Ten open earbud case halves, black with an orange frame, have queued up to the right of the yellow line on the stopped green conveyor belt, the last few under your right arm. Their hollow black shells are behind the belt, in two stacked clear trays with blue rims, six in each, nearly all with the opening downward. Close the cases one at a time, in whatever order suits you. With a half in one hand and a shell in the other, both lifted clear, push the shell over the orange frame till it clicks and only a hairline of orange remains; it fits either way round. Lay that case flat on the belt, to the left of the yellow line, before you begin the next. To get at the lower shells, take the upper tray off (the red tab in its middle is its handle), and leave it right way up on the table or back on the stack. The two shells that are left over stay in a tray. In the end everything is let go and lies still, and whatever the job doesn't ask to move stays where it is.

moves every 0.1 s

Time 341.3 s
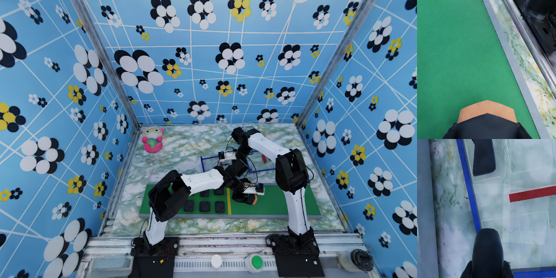C550 R533709368473595486502515599024 L548703323567571478471497404052

R484463485486521514490 L474478519503481494490
R483463485485522514490 L475477521504480492490
R482464485485522514490 L473477522505479491490
R482467484484521514490 L472477523505478490490
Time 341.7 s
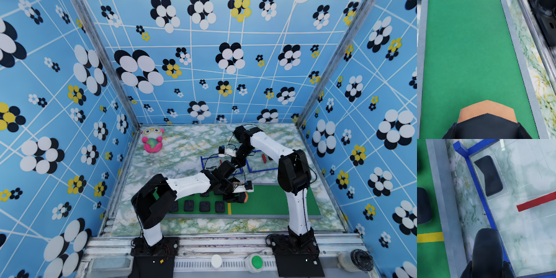C550 R528703364459589480520530593024 L537702325571569488487497401052

R481469482482520513490 L471478524506477490490
R480470483482520513490 L471479525506477489490
R478472483481520513490 L470480526506477488490
R477472483481519514490 L469481526506476488490
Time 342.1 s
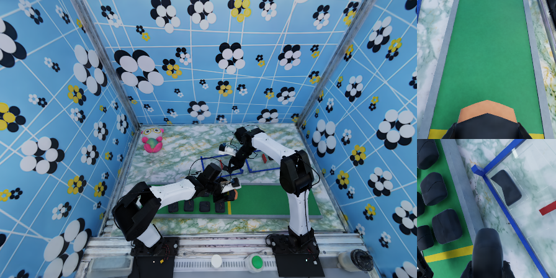C550 R524699359448581473535549579024 L525701327576565503506498400052

R475472486482518514490 L468481527507476488490
R473472488483518514490 L468480527507476487490
R471473488482517514490 L468480528508476487490
R468472486482515514490 L468481528508476487490
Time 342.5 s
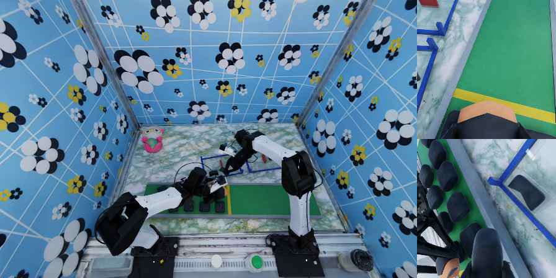C550 R520697355437572470544565562024 L514702331578560518524498403052

R474474491488510512490 L480480524507481489490
R476475492489509512490 L482480524507482489490
R478475493490508511490 L483480523508483490490
R478476492490507511490 L479483522507483490490
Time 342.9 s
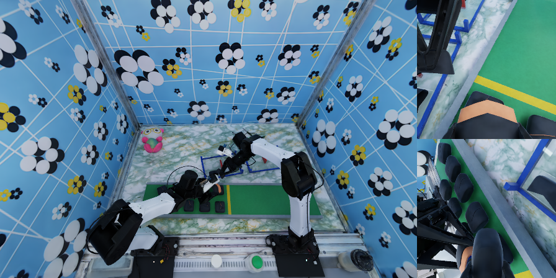C550 R514696352429562467547577544024 L506702334578554532540497408052

R482476495494505510490 L486482519507487492490
R484476495495504510490 L489481519507488492490
R485476496496503509490 L490481518507489493490
R485477496496502509490 L488483517507489493490
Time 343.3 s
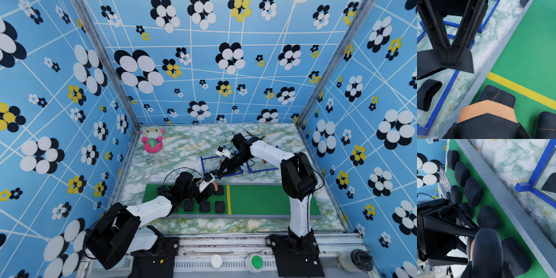C550 R511695350425557466547582534024 L502701336577550538546496411052

R486478496497501509490 L488483516507489494490
R487479495497501508490 L489483516507489494490
R488480495497501508490 L489483516507490494490
R488479495498501508490 L489483516506490494490
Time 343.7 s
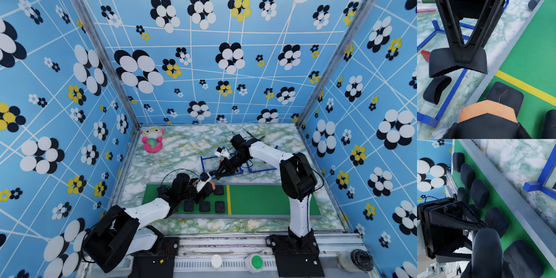C550 R509694349423553465546585527024 L499701337576548543551496414052

R489479496499500508490 L491484515506491494490
R491479498501500507490 L494483513506492495490
R492479499503499507490 L496483512506493496490
R493480499503499507490 L497483511506494496490
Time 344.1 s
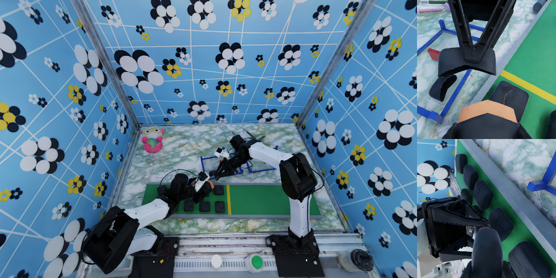C550 R508694349422551464545586524024 L498701338576547545554495416052

R493480499504498507490 L497484511506495496490
R494481498504498506490 L497485511506495496490
R495483499504498505490 L498487509505495497490
R496488500503499504490 L499491506504497498490
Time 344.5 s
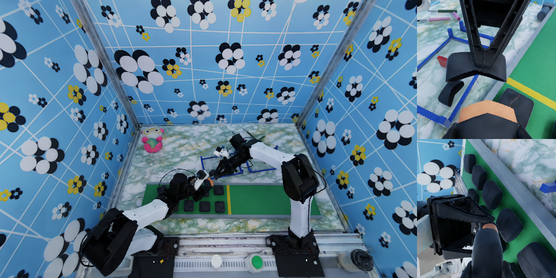C550 R507690348420549465542587526024 L497698340575543550557498418052

R498494502502499502490 L499496503
R499498502
R499499502
hold
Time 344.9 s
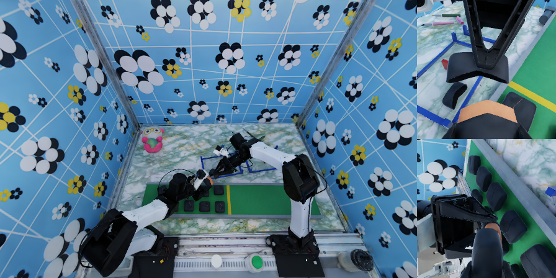C550 R506688348419548465540587527024 L497697341575542552557498418052

hold
R500502500
R501503500
R500503500
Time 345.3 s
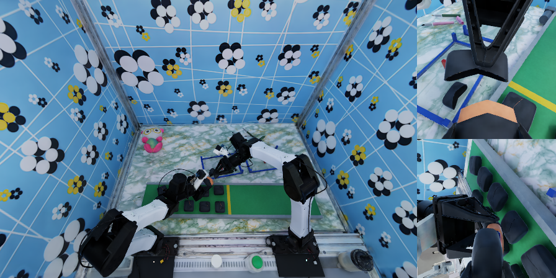C550 R506688348419548465540587528024 L497697341575542552557498418052

R500504500
R500504500
R500504500
R501504500501499500490 L501499500
R501504499502498501490 L501498501
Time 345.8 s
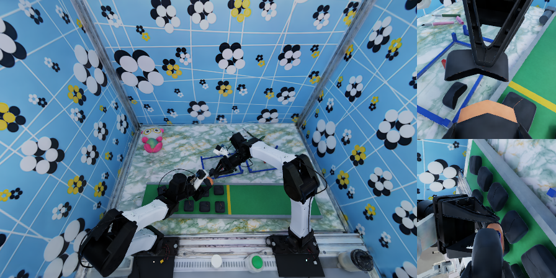C550 R506688348419548465539587529024 L497697341575542552557498418052

R501504499 L502495503500500500490
R501504499 L503493504501500499490
R501504499 L504493505
R501504499 L505491506
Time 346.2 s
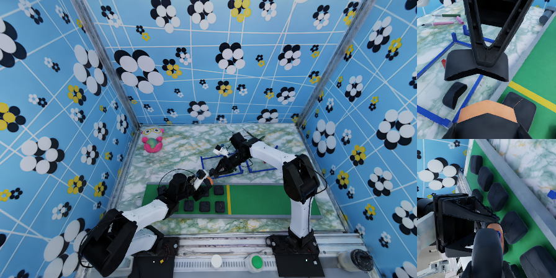C550 R506688348419548465538587531024 L497697341575542552557498418052

R501504499 L505489507
R501504499 L506488508
R501503499 L506489508502500499490
R501502499 L504493506
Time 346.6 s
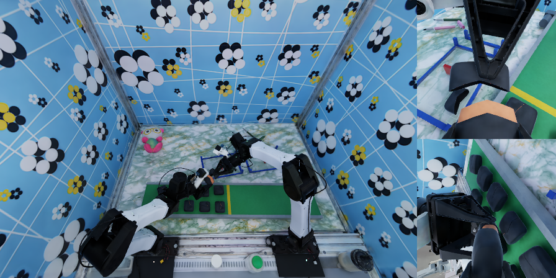C550 R506688348420548465538587531024 L498695342575540552557499418052

R501501499 L504495505
L504494504
L504493504
L504493505
L503494504
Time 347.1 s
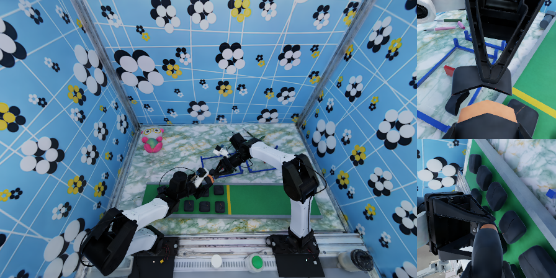C550 R506689348420548464538587531024 L498694343575540552557499418052

L502496503
hold
hold
hold
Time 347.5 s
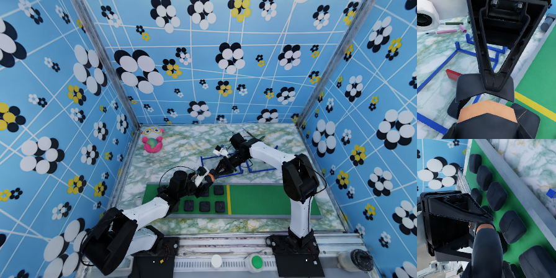C550 R506689348420548464538587530024 L499693344575539553558500418052

L499502499
hold
hold
hold
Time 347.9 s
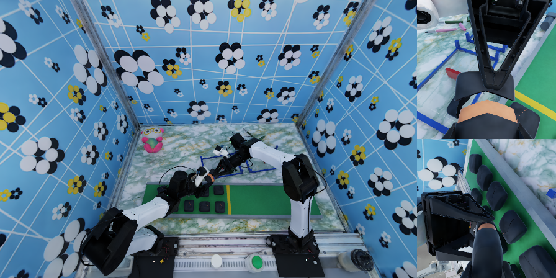C550 R506689348420548464538587530024 L499694344575540553558500418052

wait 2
L501499501
L502498502
L503496503
L503496504
L503496504501500499490
L503497504
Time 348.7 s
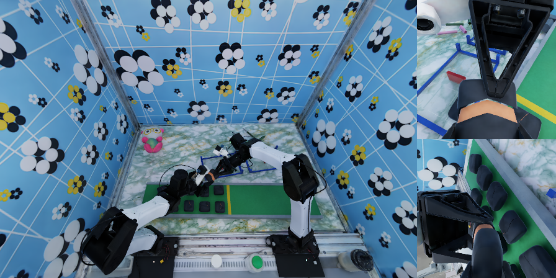C550 R506689348420548464538587530024 L499693345575540553558500418052

L503497505
L504494506
L506495505504500497490
L507497503506501495490
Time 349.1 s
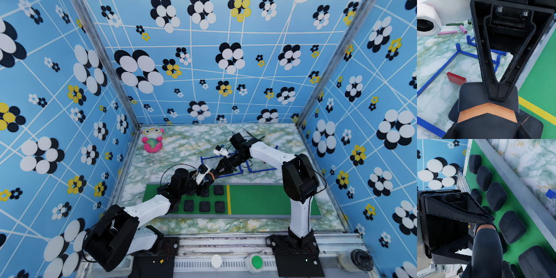C550 R506689348419548465538587530024 L500693346575539553558500418052

L509496504508501492490
R498500498 L509496504509500490490
R498500497 L506496502507500491490
R496498496 L504494501505500494490
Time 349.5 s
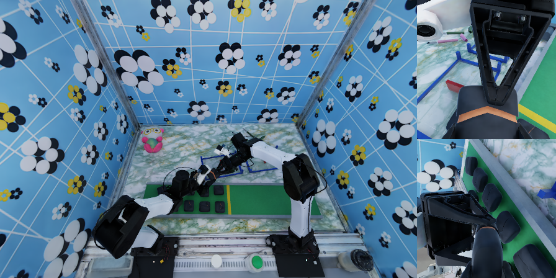C550 R507690349420549466540586530024 L502694347577532555558500418052

R495497495 L502493499504501496490
R495497495 L502493499504501496490
R495497495 L502493499504501497490
R496497495 L502493499504501497490
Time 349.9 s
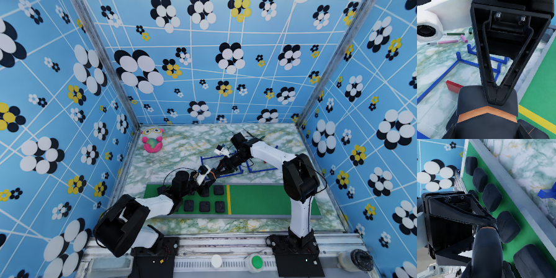C550 R507690349420549466540586531024 L502694347578531555558500418052

R496497496 L502493499504501497490
R496497496 L503493500503501497490
R499498498 L501496500
R499498499 L502496500
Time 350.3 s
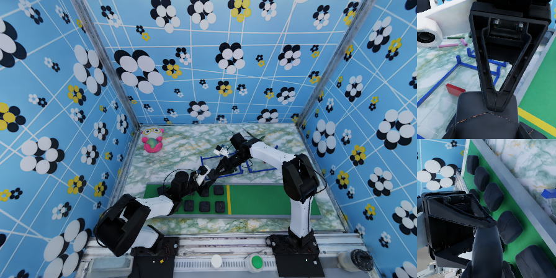C550 R507689349420549465539587531024 L502693347578529555557501418052

R499498499 L502496500
R499498499 L502497500
R499498499 L501497500
R499498499 L501497500
R499498499 L502497500
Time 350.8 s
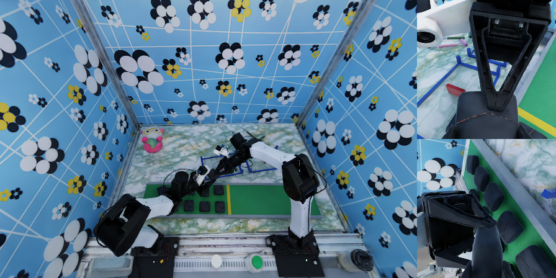C550 R507689349420549465539587531024 L502693347578529555558501418052

R499498499 L502497500
R499498499 L501497500
R499498499 L501497500
R499498499499500501516 L501497500
R499498499499500501516 L502497500
R500499500500500500511 L501498500
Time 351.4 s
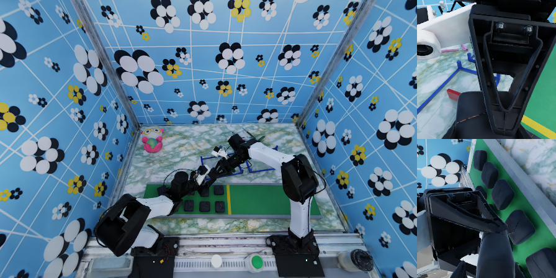C550 R504688346420546462536588530038 L503691347579526556557502418052

R507503509501503498500 L500503500
R509504512502504497500 L499507499497500502490
R508504510502503497500 L499507499497500503490
R509503510502503497500 L499507499497500502490
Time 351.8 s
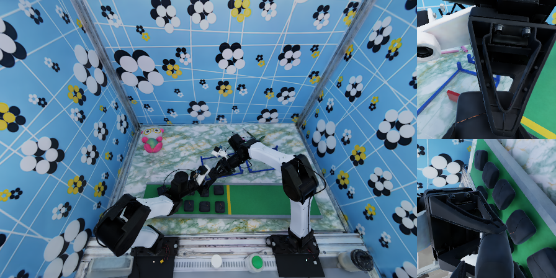C550 R505688346419545462536589529039 L503691347579526556557502418052

R509502509502502497500 L499505500498500502490
R512497510502501497500 L499502500
R516493512503500498500
R517491514504500498500
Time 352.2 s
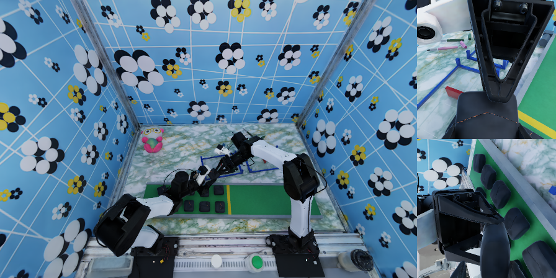C550 R508686349419546464537589528039 L503692347579528555557501418052

R517493513503500498500
R515495508502499498500 L491500500497498503490
R513497506501498498500 L481501499495496506490
R511498505501498498500 L468501496492494509490
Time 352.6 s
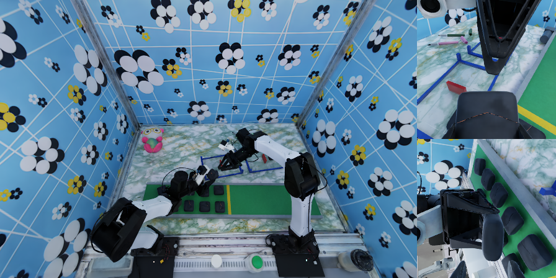C550 R513683353418546465537588529039 L500692347577531556559500419052

R510498504 L458504495490492511490
R507500502 L466510493490494510490
R506500502 L465517490488495511490
R505501503 L463520487486496512490
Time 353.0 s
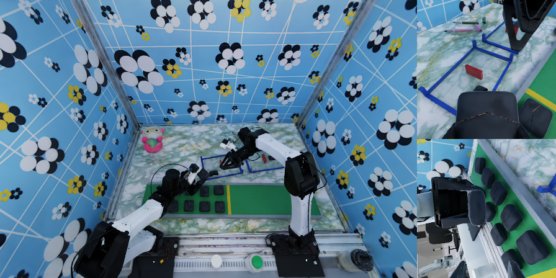C550 R515682353419546464537588529039 L488691346569541559566499424052

R505501504 L458516487487495511490
R505501504 L458512485489496510490
R504501503 L458514481488497510490
R504501503 L458516479487498510490
